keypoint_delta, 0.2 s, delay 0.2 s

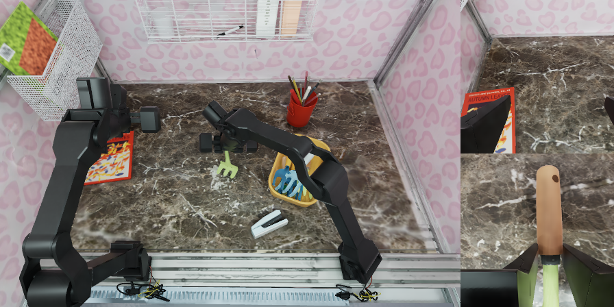R -34 762 479, -16 94 30, 99 14 8, 18. L -277 541 451, 0 65 76, 100 2 -1, 85. Camera 813, -2 86 52, 100 2 0

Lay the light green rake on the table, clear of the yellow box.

R499514500519503502484498499 L500500500
